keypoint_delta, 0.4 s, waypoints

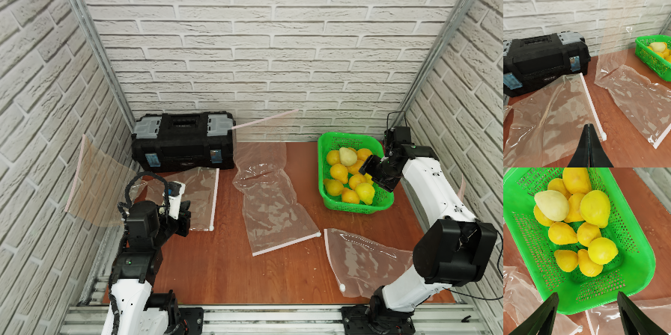R 407 692 519, 4 91 41, 79 22 -57, 68. L -189 655 392, 30 41 86, 94 1 -34, 0. Camera 883, 0 78 63, 100 0 0

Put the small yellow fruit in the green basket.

R481501496481491505520473561 L500500500500499500500499500
